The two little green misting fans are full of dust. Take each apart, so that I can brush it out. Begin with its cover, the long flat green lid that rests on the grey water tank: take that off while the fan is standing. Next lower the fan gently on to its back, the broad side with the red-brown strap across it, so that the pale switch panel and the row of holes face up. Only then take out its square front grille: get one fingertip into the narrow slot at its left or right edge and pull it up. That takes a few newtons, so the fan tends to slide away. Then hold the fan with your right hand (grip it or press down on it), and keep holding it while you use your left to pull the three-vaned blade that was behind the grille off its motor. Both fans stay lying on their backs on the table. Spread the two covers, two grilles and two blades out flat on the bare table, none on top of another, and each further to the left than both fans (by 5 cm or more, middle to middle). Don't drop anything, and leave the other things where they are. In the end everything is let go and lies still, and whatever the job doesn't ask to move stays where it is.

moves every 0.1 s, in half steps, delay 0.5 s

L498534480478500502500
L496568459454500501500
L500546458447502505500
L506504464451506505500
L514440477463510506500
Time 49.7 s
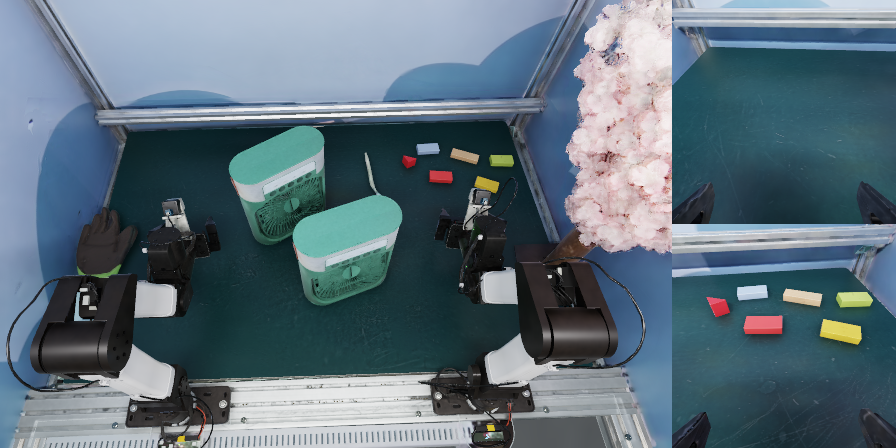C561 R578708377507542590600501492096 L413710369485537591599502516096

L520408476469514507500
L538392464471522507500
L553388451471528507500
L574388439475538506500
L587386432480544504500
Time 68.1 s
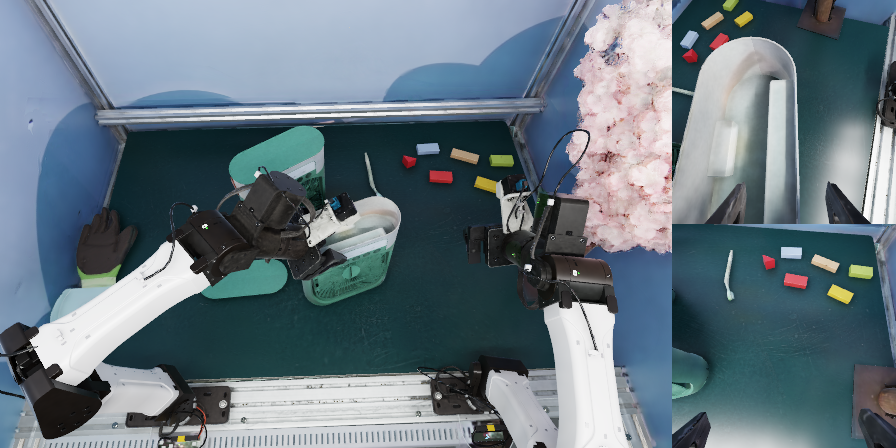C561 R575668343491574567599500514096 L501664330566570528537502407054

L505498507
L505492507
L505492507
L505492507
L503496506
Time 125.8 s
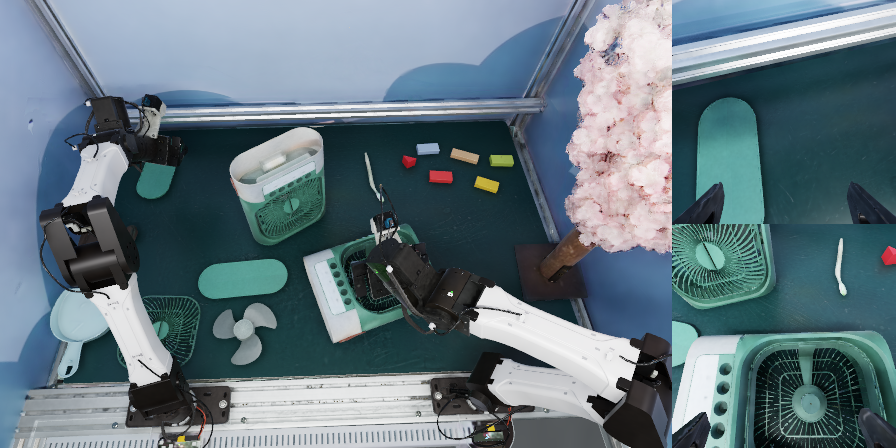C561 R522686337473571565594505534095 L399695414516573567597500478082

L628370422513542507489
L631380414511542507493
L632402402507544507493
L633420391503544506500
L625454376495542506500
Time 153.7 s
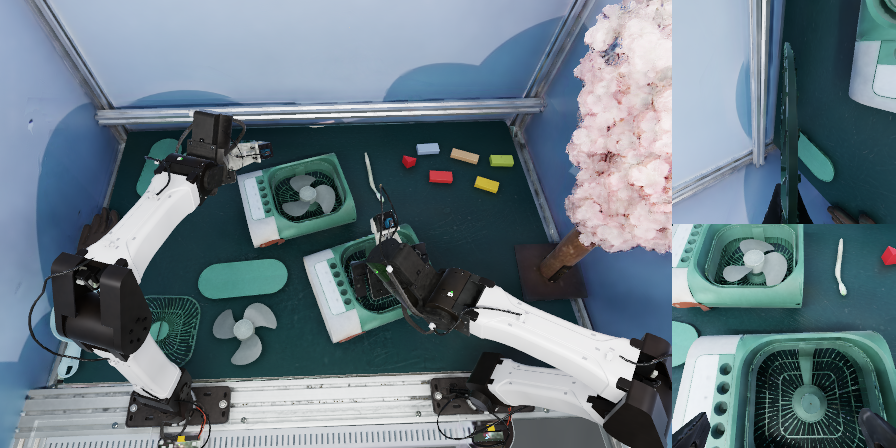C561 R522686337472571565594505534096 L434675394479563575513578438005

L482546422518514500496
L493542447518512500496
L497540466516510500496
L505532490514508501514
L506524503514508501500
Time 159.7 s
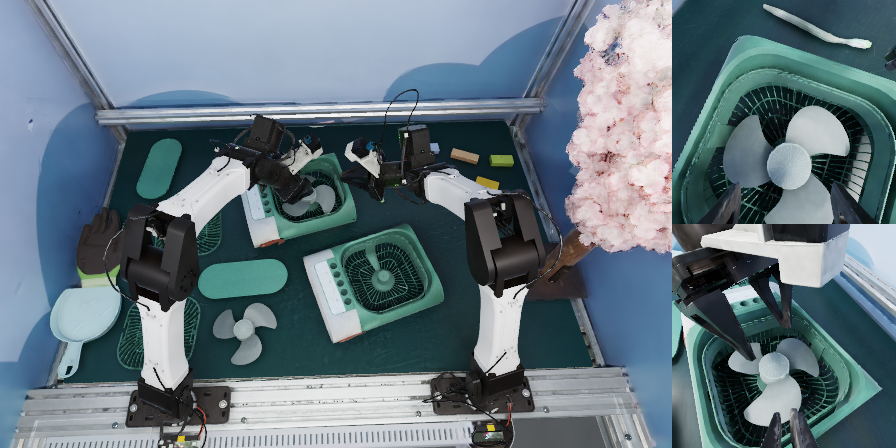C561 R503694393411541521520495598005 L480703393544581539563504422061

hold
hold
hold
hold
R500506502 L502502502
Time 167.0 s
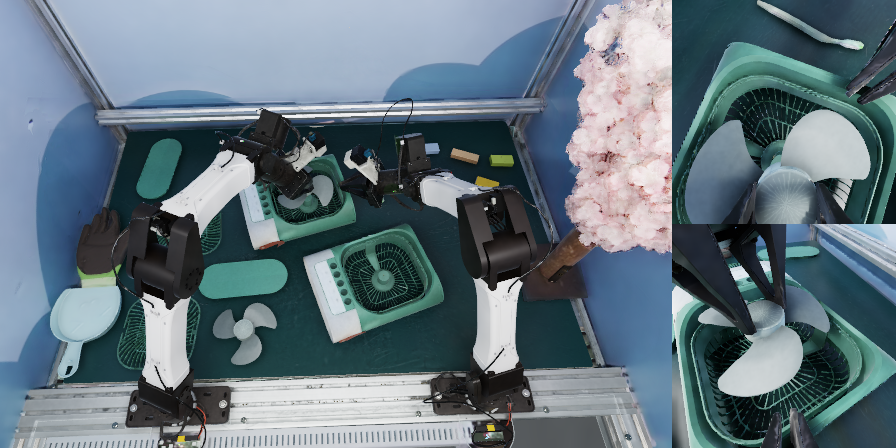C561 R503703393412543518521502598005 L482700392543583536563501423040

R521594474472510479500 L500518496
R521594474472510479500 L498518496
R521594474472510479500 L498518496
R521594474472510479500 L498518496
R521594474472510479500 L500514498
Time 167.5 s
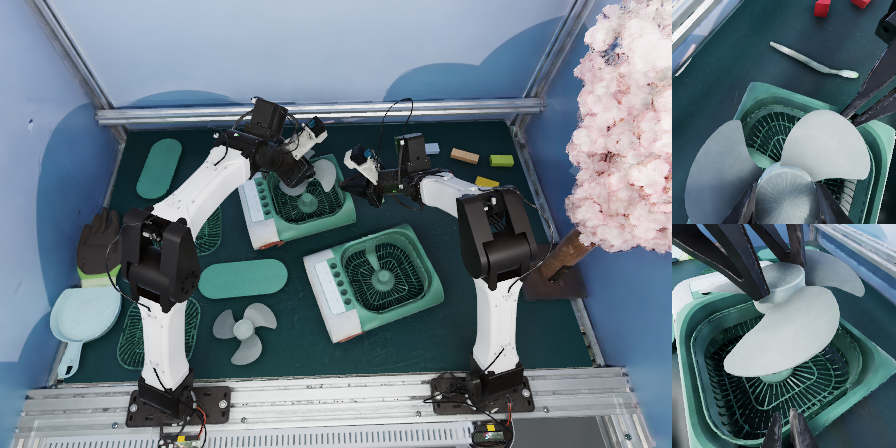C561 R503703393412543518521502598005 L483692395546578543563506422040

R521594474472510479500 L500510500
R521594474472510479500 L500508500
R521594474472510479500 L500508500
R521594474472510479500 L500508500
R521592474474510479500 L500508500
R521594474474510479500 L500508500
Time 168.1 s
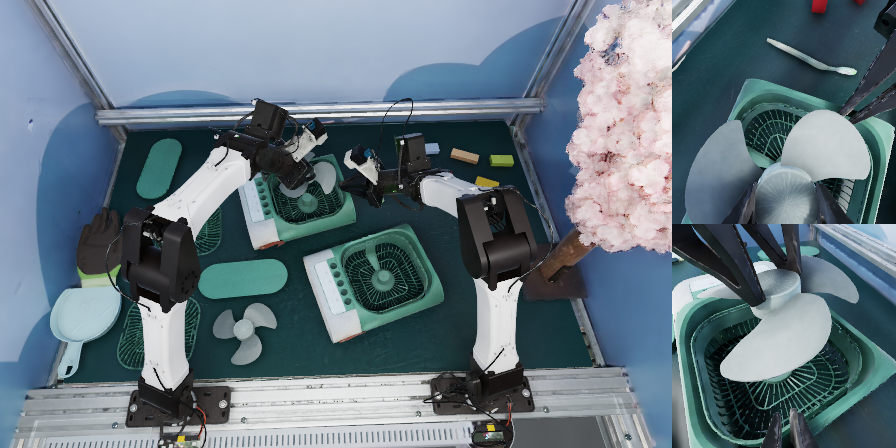C561 R503703393412543518521502598005 L483693394546578542563505422040

R521594474472510479500 L500506500
R521594474472510479500
R521594474472510479500
R521592474474510479500
R521594474472510479500
R518586476476510482500 L482500496496494504490
R516580475478508482500 L465502492489490505490
R514568477481508484500 L436488500485482505490
R514558479483506486500 L407472509486476503490
R512542481487506489500 L377450526488468499490
R508526485491504491500 L364436537492464495490
R507512487497504494500 L358438538495464493490
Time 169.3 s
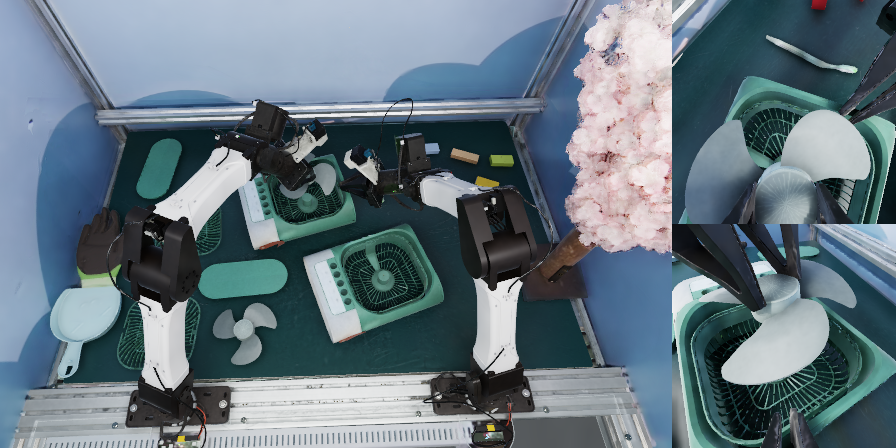C561 R503703393412543518521502598005 L483694394545579541563504422040

R505496488500502496500 L358450534495466491490
R503482492504502498500 L356474538495466491490
R502468496508502499500 L355490542497466490490
R512454497506508497505 L356514554501464494490
R522442498505514494505 L359528562504464496490
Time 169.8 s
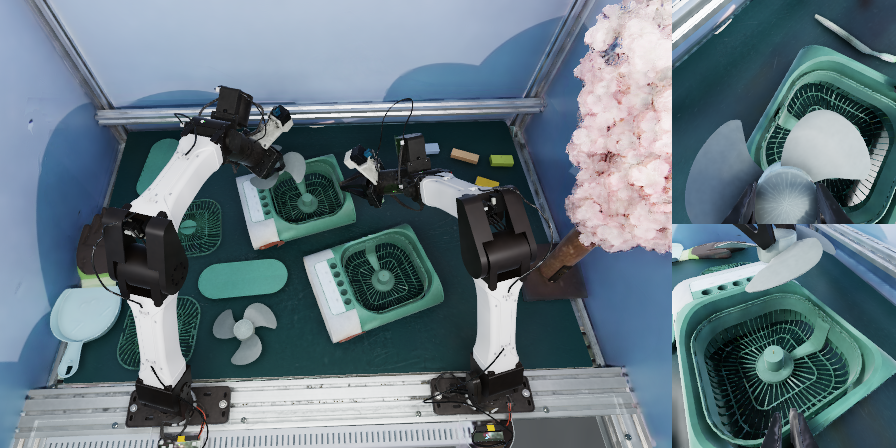C561 R503702393412543518521501598005 L465690398539582543573501432040

R542426482495528487532 L381552569508466501490
R559420468486538483530 L396570572510468505490
R573410455484544482540 L426590561503474508490
R577402455486544483540 L447608549497478510490
R579414470493538489540 L475608532493484507490
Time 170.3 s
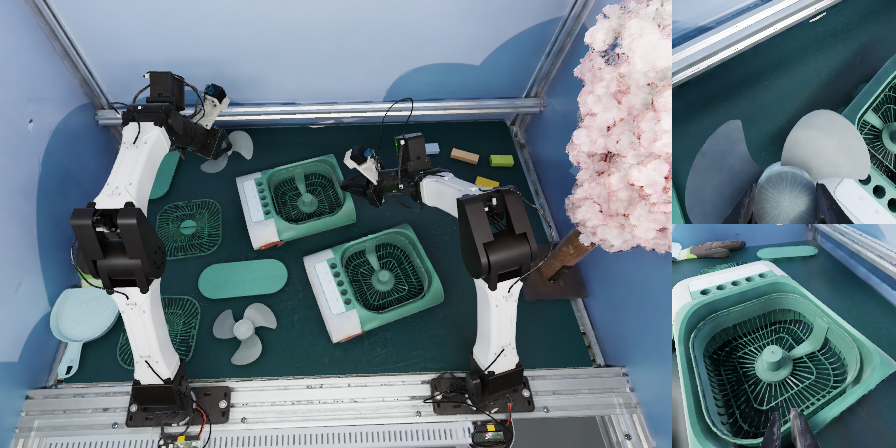C561 R504702393412544519522501598007 L430687409529580552589497454040

R578430484501532492527 L488596519491488507490
R569464493500524496514 L493564511493492505490
R557486496498516496505 L497538512496494504490
R533496493498508498500 L499516510
R517494488 L497502510
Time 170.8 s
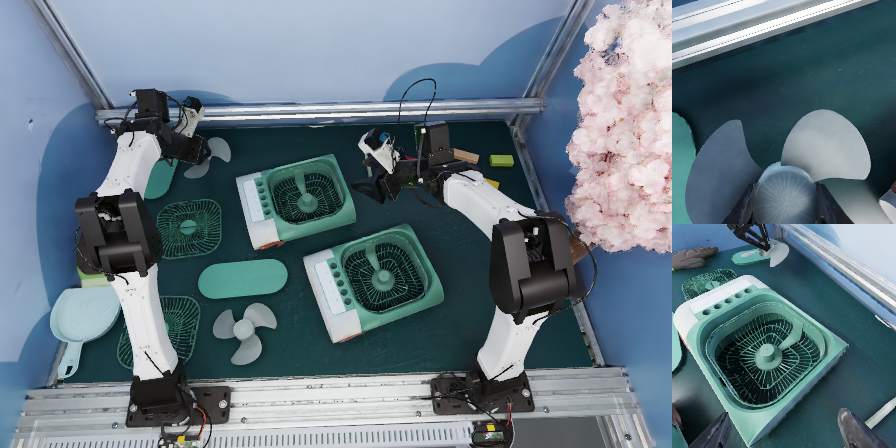C561 R515683389422551535542502591075 L413707419519582554595498469040

R505492486 L499490512504496502490
R501490486 L499488510
R501490486 L499490510
R501490486 L499490508
R501490488 L499490508
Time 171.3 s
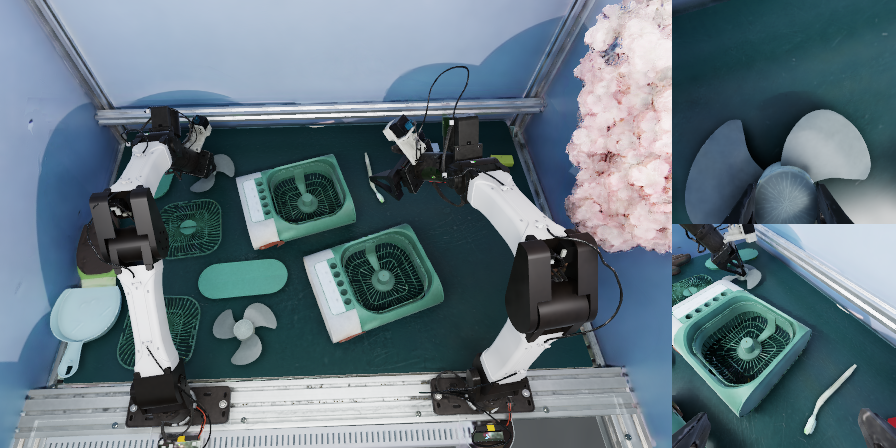C561 R526677390428552545554502584095 L412721419517586549596498472040

R501488494 L499490508
R500494498 L499490508
L497494506
hold
L498504498
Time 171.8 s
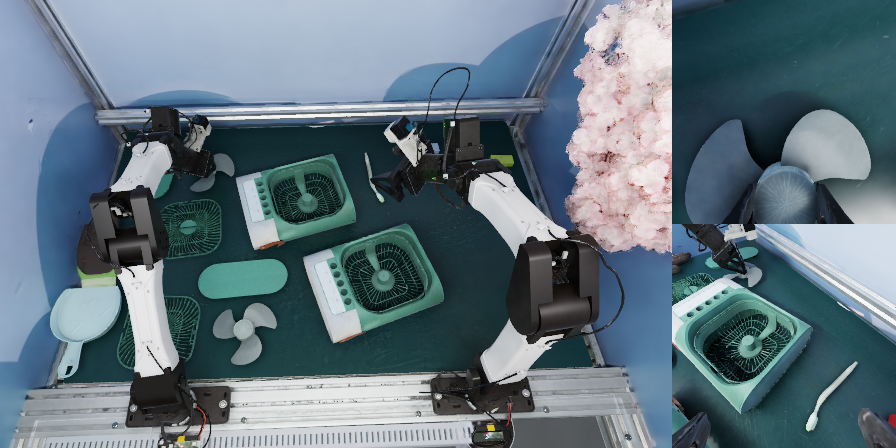C561 R527677389428553545554502584095 L412721420516586549596498472040

L500504498
hold
hold
hold
hold
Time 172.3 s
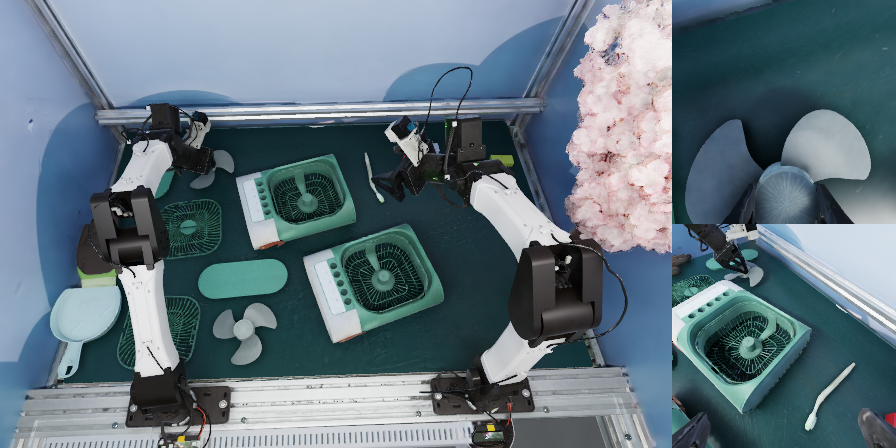C561 R527676388428552546554501584095 L412720421515585551596499473040

L500500498500500500519
L500500498500500500519
L500492500502500500513
L500484500
L499458494508500501500
L497434488510500501500
L498398464512498501500
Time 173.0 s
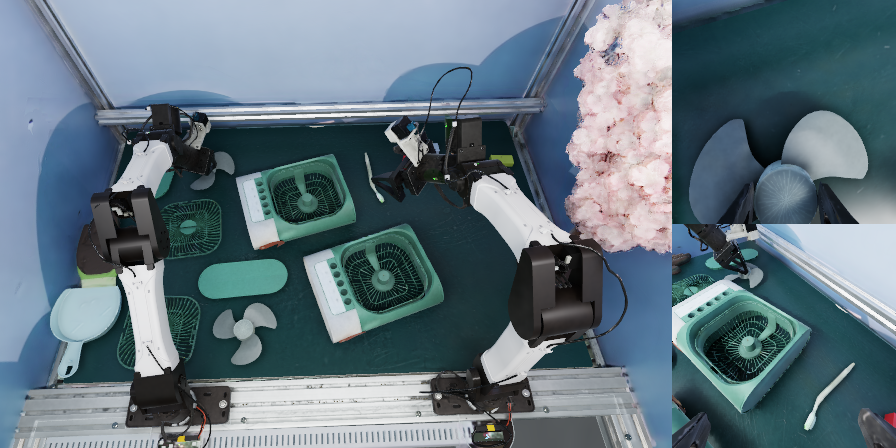C561 R527676388428552546554501584095 L412720421515585551596499473050

L495358445516498502500
L497338433520498502500
L497338433522498502500
L497380445516498502500
L494422457510498501500
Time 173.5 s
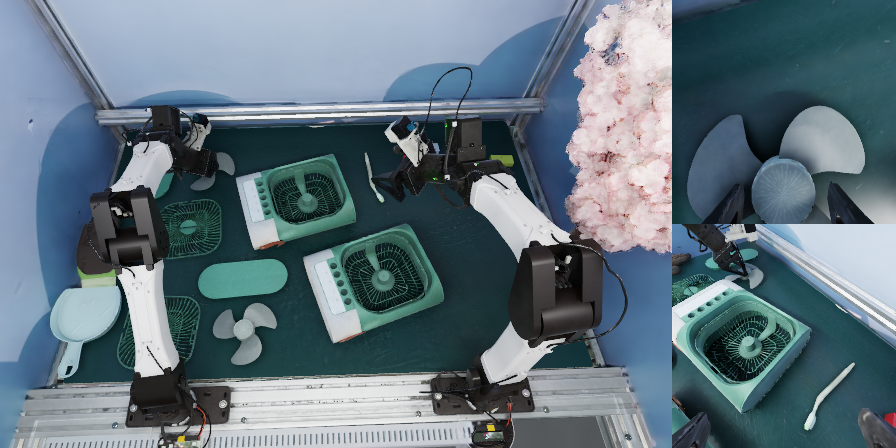C561 R527676388428552546554501584095 L412721420515585550596499473057

L495466471
L494490475
L494490481
L493484485
L493482485
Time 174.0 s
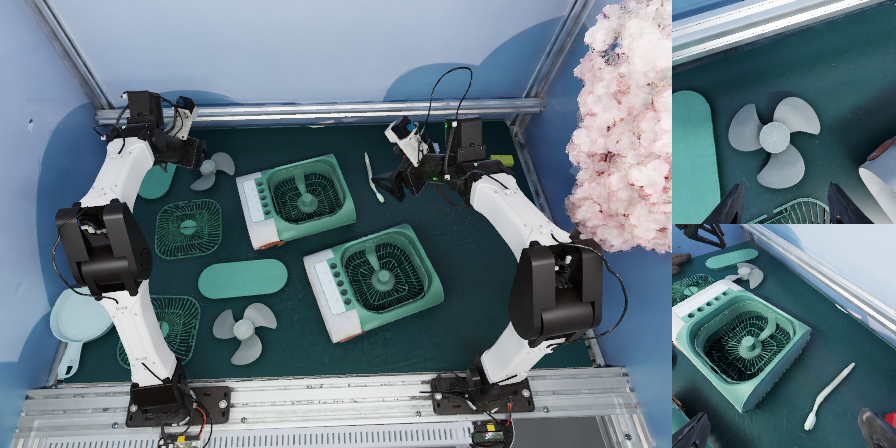C561 R527676388428552546554501584095 L414694410513580559596503474057

L493482485
L495482487
L497480494
L500486498
hold
L502504500
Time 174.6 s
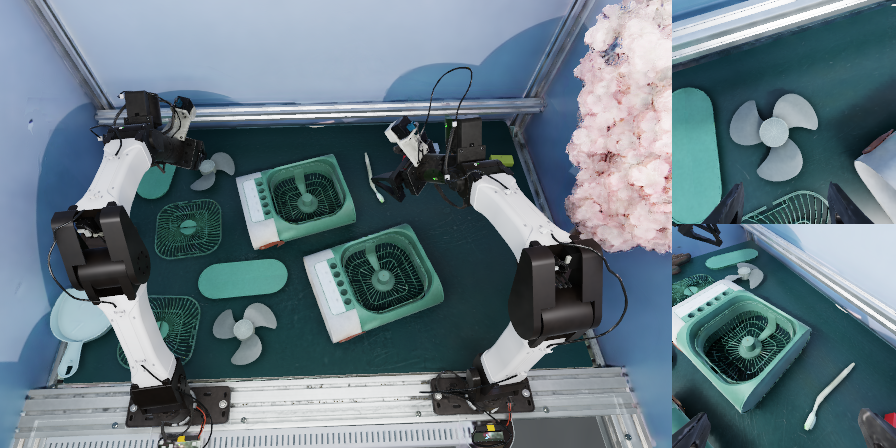C561 R527676388428552546554501584095 L413694408513580558597503474057

L502504500
L502504500
L502504500
L502504500
L502504500
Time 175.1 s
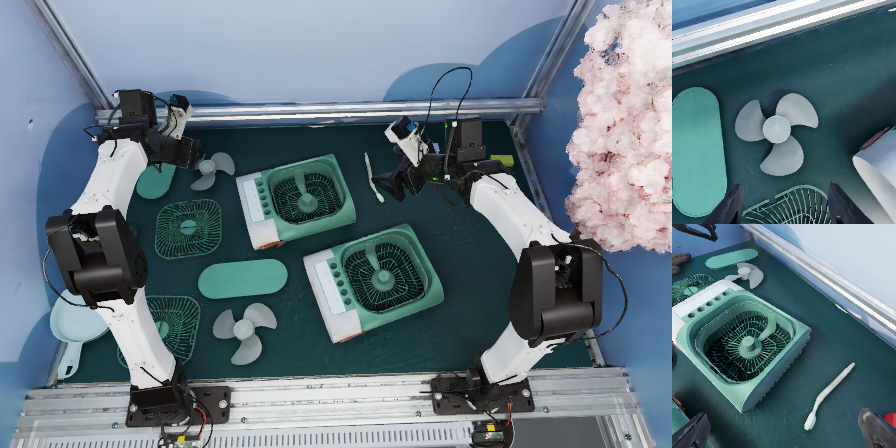C561 R527676388428552546554501584095 L413691406513579560597504475057

L502504500
L500504500
L502504500
L502504500
hold
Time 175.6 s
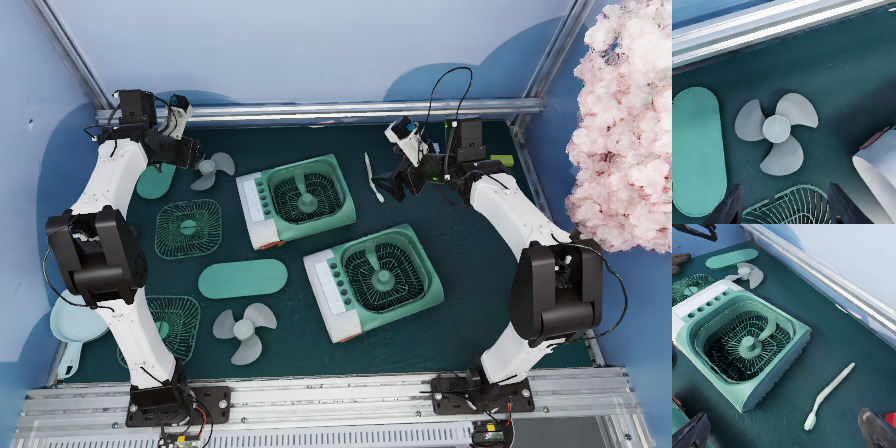C561 R527676388428552546554501584095 L413691406513579560597504475057

hold
hold
hold
hold
hold
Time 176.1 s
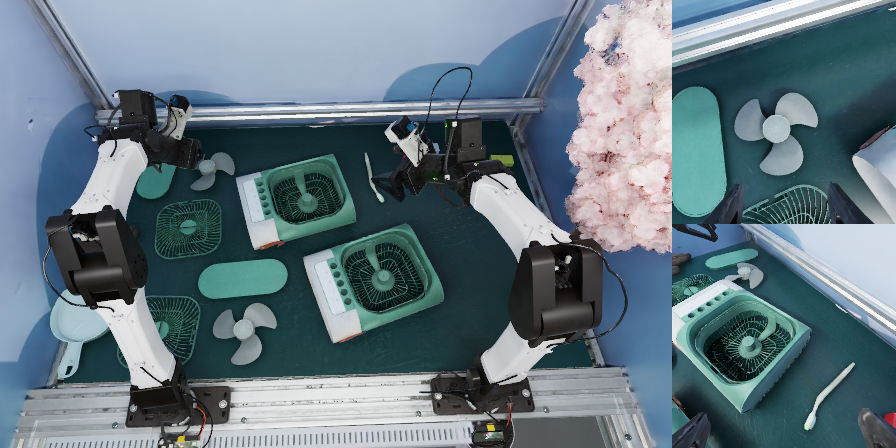C561 R527676388428552546554501584095 L413691406513579560597504475057

done
